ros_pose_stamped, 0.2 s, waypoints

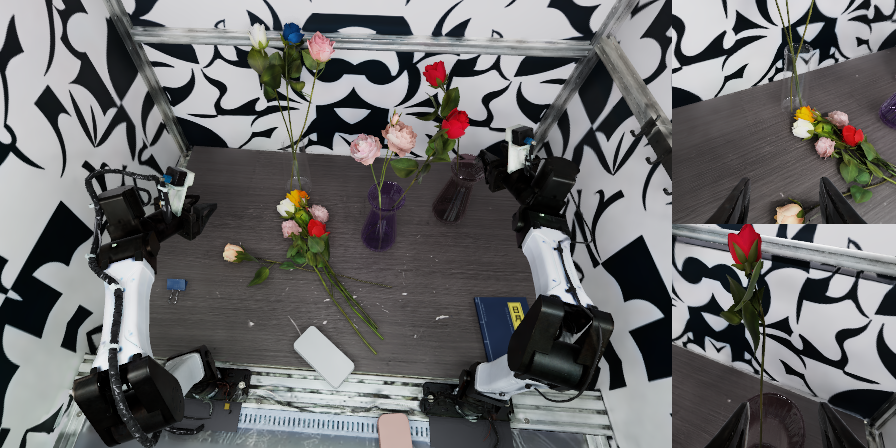R 488 -333 322, 94 30 -15, 32 -93 16, 46. L 338 325 263, 82 -39 -42, -43 -90 1, 46. Camera -121 -2 928, 54 3 -84, 6 -100 1
right_pose: {position: {x: 0.4878, y: -0.3326, z: 0.3219}, orientation: {x: -0.736, y: -0.176, z: -0.651, w: 0.049}}
right_gripper: {position: 0.0459}
left_pose: {position: {x: 0.3378, y: 0.3248, z: 0.2628}, orientation: {x: 0.823, y: -0.183, z: 0.524, w: 0.120}}
left_gripper: {position: 0.0460}

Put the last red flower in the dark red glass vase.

right_pose: {position: {x: 0.4538, y: -0.3028, z: 0.2978}, orientation: {x: -0.769, y: -0.195, z: -0.608, w: 0.045}}
right_gripper: {position: 0.0419}
left_pose: {position: {x: 0.3377, y: 0.3249, z: 0.2630}, orientation: {x: 0.823, y: -0.183, z: 0.524, w: 0.120}}
left_gripper: {position: 0.0458}
